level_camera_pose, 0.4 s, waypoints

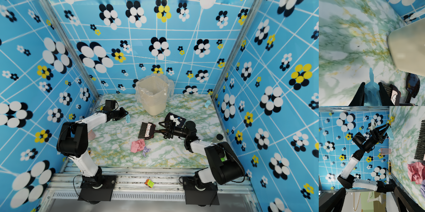R 3 668 388, -96 1 28, 1 100 -3, 81. L -270 770 574, 36 73 59, 80 -56 21, 23. Camera 874, -1 76 65, 100 1 0
R501667347404501528501600497081 L432693393536573559580444521023

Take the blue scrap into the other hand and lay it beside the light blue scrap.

R501667347404501528501600497082 L459676380573529562534406504019
